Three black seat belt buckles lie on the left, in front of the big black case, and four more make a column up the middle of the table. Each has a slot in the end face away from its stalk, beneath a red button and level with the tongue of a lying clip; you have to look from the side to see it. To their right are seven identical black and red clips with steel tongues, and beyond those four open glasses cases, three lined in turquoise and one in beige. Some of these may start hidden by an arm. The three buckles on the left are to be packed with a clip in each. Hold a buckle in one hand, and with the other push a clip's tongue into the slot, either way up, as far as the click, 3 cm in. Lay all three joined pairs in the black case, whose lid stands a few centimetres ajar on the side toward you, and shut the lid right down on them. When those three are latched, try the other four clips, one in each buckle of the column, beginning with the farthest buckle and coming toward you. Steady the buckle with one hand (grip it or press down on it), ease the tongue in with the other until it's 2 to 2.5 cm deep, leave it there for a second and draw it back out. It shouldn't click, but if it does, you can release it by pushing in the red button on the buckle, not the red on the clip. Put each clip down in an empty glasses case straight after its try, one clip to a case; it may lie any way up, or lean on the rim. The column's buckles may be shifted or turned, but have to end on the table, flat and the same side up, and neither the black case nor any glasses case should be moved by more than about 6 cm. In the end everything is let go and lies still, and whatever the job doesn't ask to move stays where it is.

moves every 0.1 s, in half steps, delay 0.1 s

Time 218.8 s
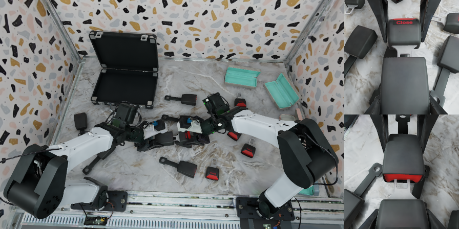C560 R512689333425565490487500599051 L492688331578562509513499401048

R437460491507482526490 L540446506517516475490
R452466494503484522490 L532452508515512479490
R456468496503486522490 L531454511515510481490
R456468496503486522490 L530454509515510481490
R456468496503486522490 L531454511515510481490
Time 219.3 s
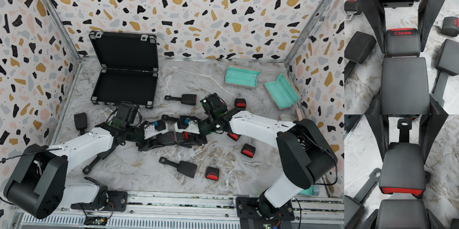C560 R510688333424564490486498599051 L494687331579560508511499401048

R456468496503484522490 L531454511515510481490
R464476498503488518490 L522464509511508485490
R472484499501492512490 L514474507508504490490
R472484499501492512490 L514474507508506490490
R478490501500494508490 L510480508506502494490
R484496503498496506490 L504486506504500496490
R488500505498498504490 L500492506502500498490
R488500505 L500492506
R492504504498498500490 L498496504500498500490
R496508506496500498490 L496502502498498502490
R500512508496502496490 L492506502498496504490
R504516510496504494490 L488510503496494506490
R502516508496504494490 L488510503496494506490
R502516508494502494490 L490508500496496506490
R502514506494502496490 L492508500496496504490
R500514506494502496490 L492506500496496504490
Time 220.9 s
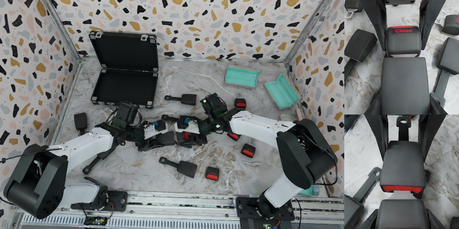C560 R510689333424565491487499599051 L493688331578562509512499401048

R500512508 L494504500
R500512508 L494504500
R500508506 L494502500
R500504506
hold
